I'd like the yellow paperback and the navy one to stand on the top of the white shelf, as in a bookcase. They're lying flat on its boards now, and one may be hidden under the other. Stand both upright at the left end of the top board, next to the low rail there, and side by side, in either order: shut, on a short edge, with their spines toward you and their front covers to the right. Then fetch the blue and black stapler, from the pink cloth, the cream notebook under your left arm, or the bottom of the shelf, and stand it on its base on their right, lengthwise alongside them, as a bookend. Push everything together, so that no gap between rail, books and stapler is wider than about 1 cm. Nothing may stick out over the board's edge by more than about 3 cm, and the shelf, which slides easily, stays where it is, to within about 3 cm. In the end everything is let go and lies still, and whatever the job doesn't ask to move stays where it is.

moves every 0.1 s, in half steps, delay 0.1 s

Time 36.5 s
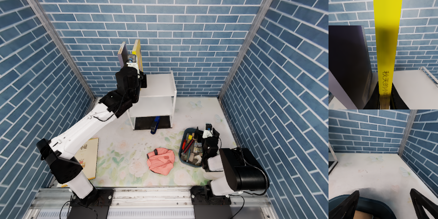C550 R569673356518521596598488484093 L466587385497507600600502503016

L460474493507494497490
L460476493507494497490
L462476493507492497490
L464476492506490498490
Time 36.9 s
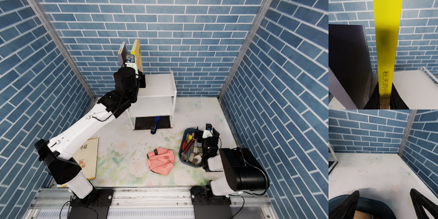C550 R569673356518521596598488484093 L465587386498506600600502502015

L466476491506490498490
L466476491506490498490
L466476491506490498490
L466476491506490498490
L467476490506490498490
L472476490506492498490
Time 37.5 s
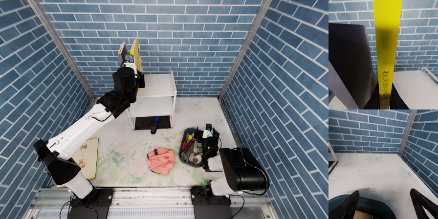C550 R569673356518521596598488484093 L464587386497506600600501503015

L483476490506494498490
L494476492506498498490
L503478492507502495490
L506478493507504495490
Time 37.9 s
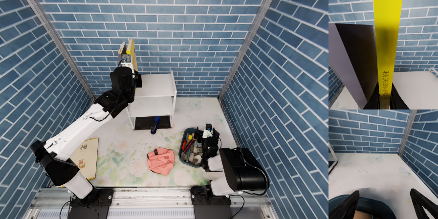C550 R569673356518521596598488484093 L460587386492507599600503507016

L508478494507504495490
L508480494507504495490
L509482496507504495490
L507482497505504496490
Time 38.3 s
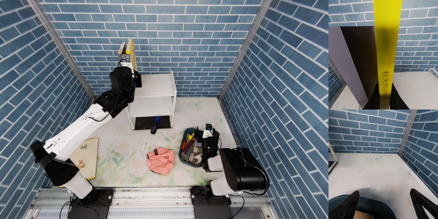C550 R569673356518521596598488484093 L459586385492506599600503508016

L506484498505504496490
L506486499505504496490
L506486499505502496490
L504488498
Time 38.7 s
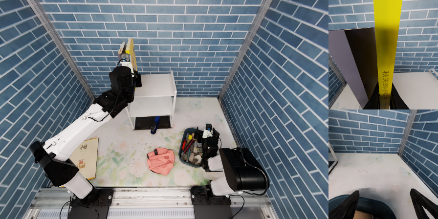C550 R569673356518521596598488484093 L459586385492506600600502508015

L502490499
L502494499
L502494499
hold
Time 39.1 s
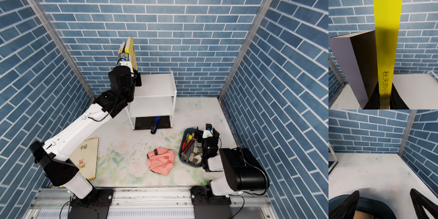C550 R569673356518521596598488484093 L459584385492504600600501508015

hold
L503504501
L503506501
L503506501
L503510501
L502516504
L502522504
L500528504
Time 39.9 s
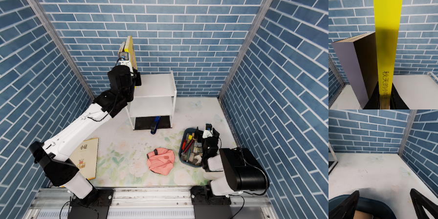C550 R569673356518521596598488484093 L459583385492503600600500508015

L500534504
L500536504
L498526505
L497518503
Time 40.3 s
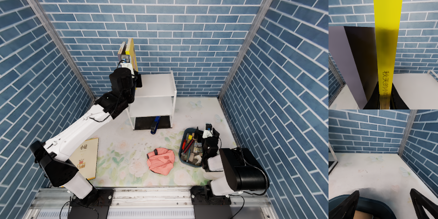C550 R569673356518521596598488484093 L460587386493504600600501507015

L496510502
L496510502
L496512502
L496514502
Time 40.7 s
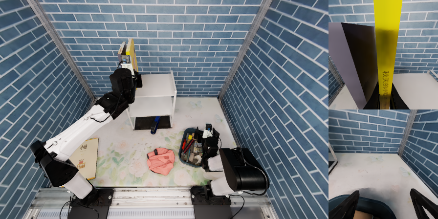C550 R569673356518521596598488484093 L460587386493503600600500507016

L496514502
L498510501
L498504501
L500504500
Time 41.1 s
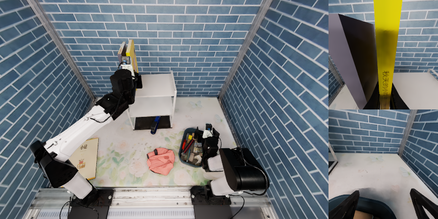C550 R569673356518521596598488484093 L460588386493504600600501507016

hold
hold
L500504500
hold
hold
L500504500
L500504500
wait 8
L501504502498500501514
L501504502498500501512
L501504502498500501511
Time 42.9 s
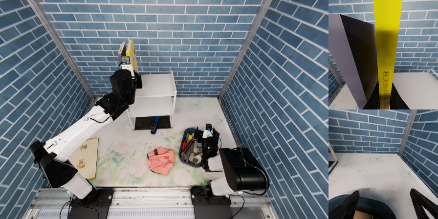C550 R569673356518521596598488484093 L460587385493503600600500507022

L503516503494500502500
L506528508492500506500
L507530510490500507500
L507530510490500507500
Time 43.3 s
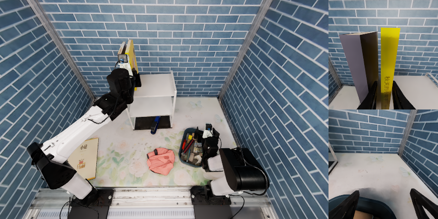C550 R569673356518521596598488484093 L459584384493500600600497507027

L506528508492500506500
L506522508493500505500
L506516508
L505510507
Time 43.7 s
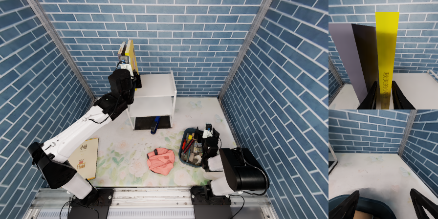C550 R569673356518521596598488484093 L460587385493503600600500507027

L503502503
L500496500
L499492498
L499494498
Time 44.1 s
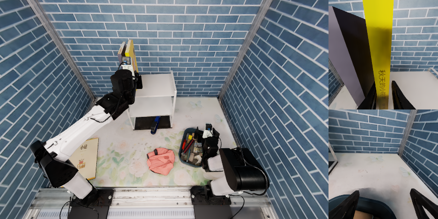C550 R569673356518521596598488484093 L460589386493505600600501507027

L499494498
L497496499
L499496498
L499496498
L499496498
L497496499
L499496498
L499496498
L499496498
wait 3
L496498495502498499500
L492498491502496499500
L491498475
L492502462
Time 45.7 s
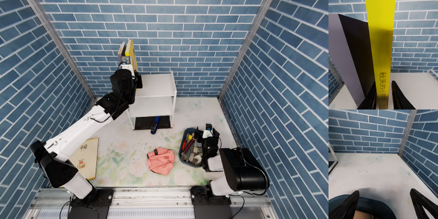C550 R569673356518521596598488484093 L460588386493504600600500507027

L493498449
L495494443
L496494445
L497496447503496497500
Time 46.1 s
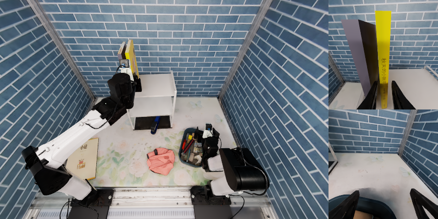C550 R569673356518521596598488484093 L460588379494503600600500506027

L500508450502498495500
L503518451503500492500
L505542452499500494506
L508560453498502494506
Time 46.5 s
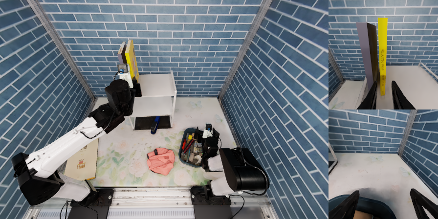C550 R569673356518521596598488484093 L462589371495502600600498505028

L511572454497502497507
L511576454497502497500
L505550467
L504546468499502494500
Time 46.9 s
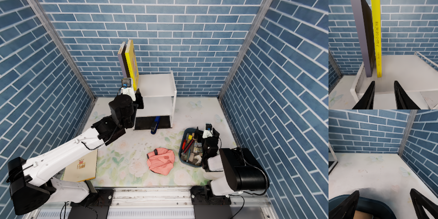C550 R569673356518521596598488484093 L465601363499505600600499501036

L505550467499502494500
L502544471
L510552472498504496506
L510558474498506496506
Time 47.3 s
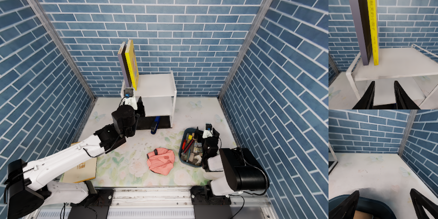C550 R569673356518521596598488484093 L466608359502507600600498498037

L514576472497508497507
L517582475496510495500
L519582483496510495505
L519582488498512494500
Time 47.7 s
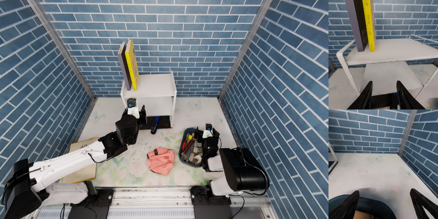C550 R569673356518521596598488484093 L468621355506509599600499494046

L522584490498512494505
L525592493496514495500
L529598496494514496505
L528600494494514496500
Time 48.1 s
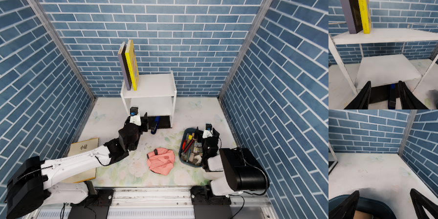C550 R569673356518521596598488484093 L470634354511511599599498489052

L528598494494514496505
L527596493495514498500
L527594493497514497505
L525594491496514495500
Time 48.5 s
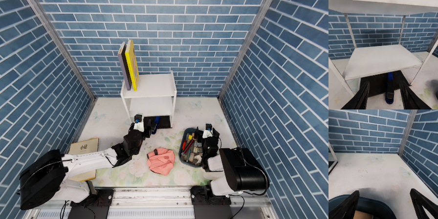C550 R569673356518521596598488484093 L473649353517515597599498483058

L519564494496510495500
L518562492496510495500
L519560494498510494500
L514564492497508499500
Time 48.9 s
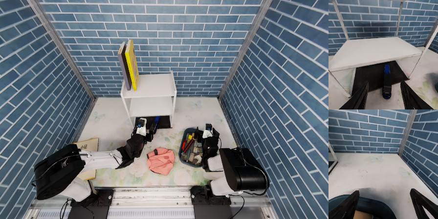C550 R569673356518521596598488484093 L476659353522516596598496478060

L507570491493506505505
L502556490493504505505
L500552491492504506500
L500556489491504508500
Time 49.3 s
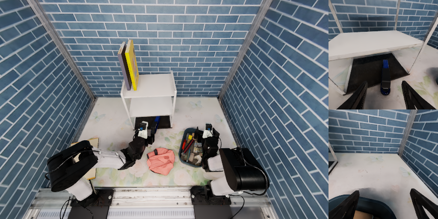C550 R569673356518521596598488484093 L477667353524518595597497476065

L498554490491502508500
L496550491491502508500
L495548489492502508500
L495546489492502508500
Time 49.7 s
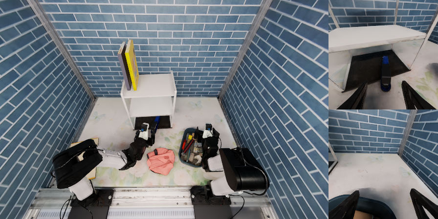C550 R569673356518521596598488484093 L478672352524521595597499475065

L495546489492500508500
L496544491491500508500
L496538491492500508500
L496534491494502507500
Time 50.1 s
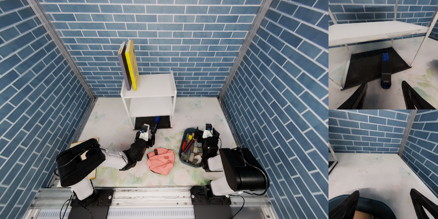C550 R569673356518521596598488484093 L478675352525523594597500475065

L496532491493500505500
L494530492493500505500
L494528492493500505500
L494528492493500505500
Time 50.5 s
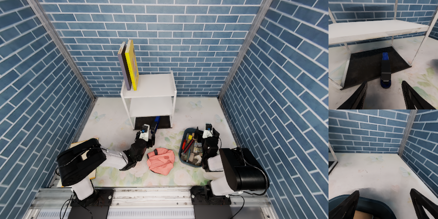C550 R569673356518521596598488484093 L478675352525523594597500475065

L495524493496500506500
L498518494
L498508496
hold
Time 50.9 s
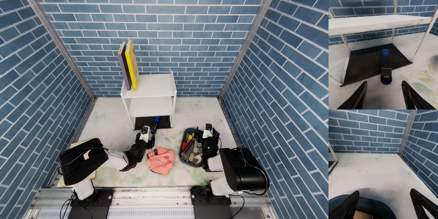C550 R569673356518521596598488484093 L477679351524526593597502474065

hold
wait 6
L510512524501500497495
L521524543500502496495
L530532554499502494500
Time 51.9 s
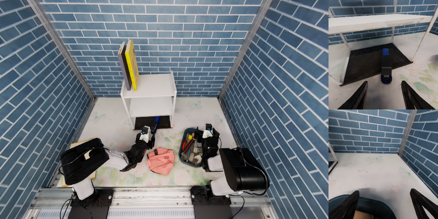C550 R569673356518521596598488484093 L478680351524526593597502474062

L528520560501504493495
L523504553503504492495
L521498548503504492500
L518500540502504495500
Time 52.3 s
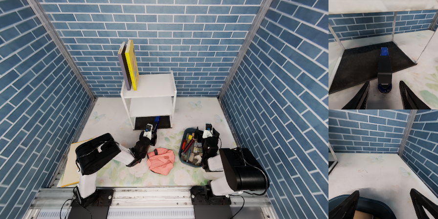C550 R569673356518521596598488484093 L481685359524527593597501475056

L515504535
L512504528
L511502526
L511500526
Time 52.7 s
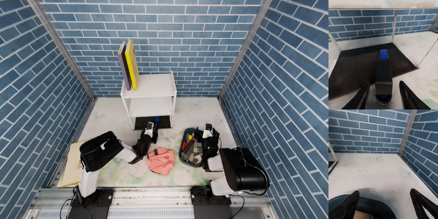C550 R569673356518521596598488484093 L482686362525526593597499475056

L510500528
L508502529
L506502524
L505502517501504502494
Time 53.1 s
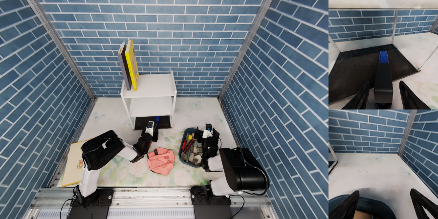C550 R569673356518521596598488484093 L483686365525526594597499475056

L504502514501504502494
L503502512
L503502512
L503500512
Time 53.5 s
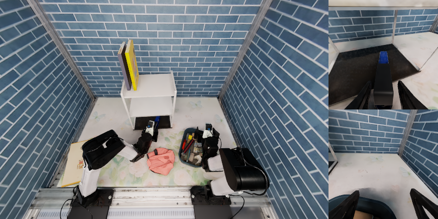C550 R569673356518521596598488484093 L483686365525526593597500474050

L502500510
L503498507500502500460
L503498503499500498460
L503498501500500500469
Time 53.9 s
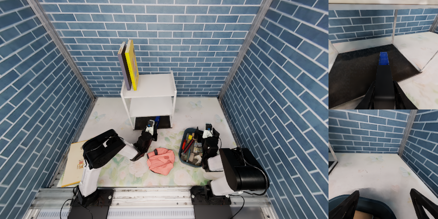C550 R569673356518521596598488484093 L483687367526526593596500474029

L502500499500500500473
L502500499500500500473
L502500499500500500473
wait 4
L497492493498500501490
L494486487495498504490
L485466465496494502490
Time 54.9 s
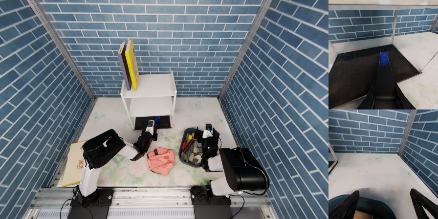C550 R569673356518521596598488484093 L483687367526526593596500474028

L474446446499488498490
L470444421501486497490
L473442413505486496490
L474442420508484492490
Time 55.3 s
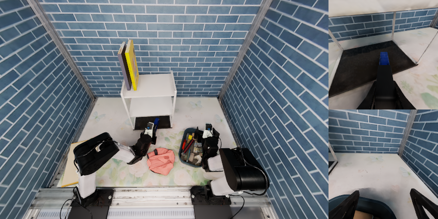C550 R569673356518521596598488484093 L481685358524531592596503474028

L470440421508482492490
L467436425509480492490
L466438426509480492490
L464434428508482494490
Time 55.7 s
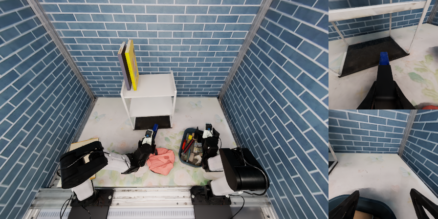C550 R569673356518521596598488484093 L480682343522533592596506474028

L463432429508482499490
L464438446508482499490
L467414460508480499490
L470398472507480501490
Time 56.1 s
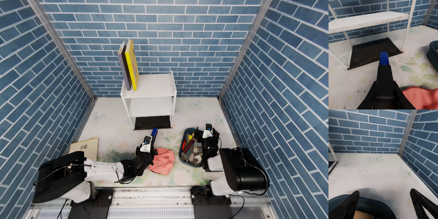C550 R569673356518521596598488484093 L480674332522533592596508475028

L476360484508476499490
L485330496512476493490
L480324500512474493490
L473334499510472498490
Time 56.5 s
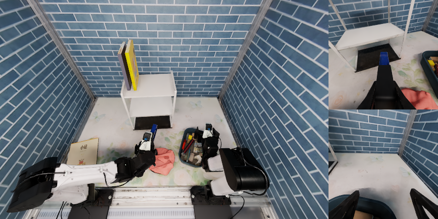C550 R569673356518521596598488484093 L482656329518532593598507479028

L468342496507474501490
L467344495508474503490
L463342494508474503490
L462344493509474505490
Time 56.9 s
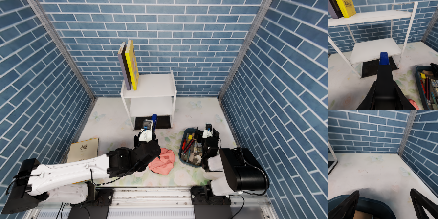C550 R569673356518521596598488484093 L484631329512531594599504486028

L467350495509474507490
L472356495508476508490
L478366510509480505490
L479372522509482500490
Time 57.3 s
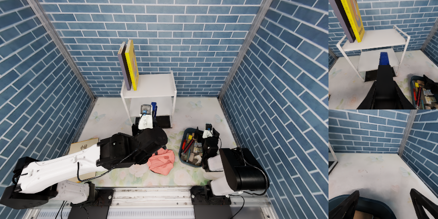C550 R569673356518521596598488484093 L486607329507530595600502492028

L476398550512484497490
L475416574511486495490
L467452589509488500490
L472468591508492499490
